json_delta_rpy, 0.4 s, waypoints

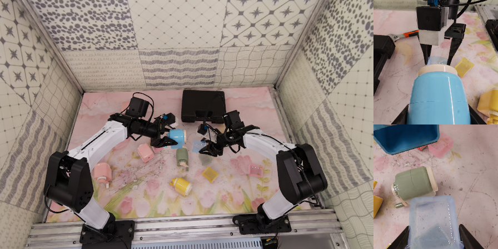R 304 -86 106, 12 73 -67, 96 -25 -10, 54. L 309 37 192, -1 -84 -55, -100 -1 3, 57. Camera -100 9 906, 55 -3 -84, -5 -100 0

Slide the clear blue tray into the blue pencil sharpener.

{"right": {"position": {"x": 7.3, "y": 6.7, "z": 24.3}, "rotation": {"roll": 2.2, "pitch": -4.1, "yaw": 0.4}, "grip": 0.37}, "left": {"position": {"x": 1.3, "y": -0.6, "z": 2.2}, "rotation": {"roll": -0.1, "pitch": -0.3, "yaw": 0.0}, "grip": 0.41}}
